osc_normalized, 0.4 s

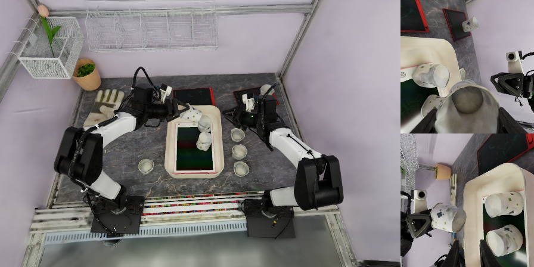R 339 -121 194, 47 78 -41, 0 -46 -89, 26. L 353 59 193, 33 -86 -39, -17 -46 87, 61. Camera -171 -7 916, 50 -1 -87, 2 -100 2

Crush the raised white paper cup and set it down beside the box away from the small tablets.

[0.033, 0.166, 0.052, 0.358, 0.025, -0.039, 0.74, -0.017, -0.010, -0.024, -0.357, 0.165, 0.180, -0.26]
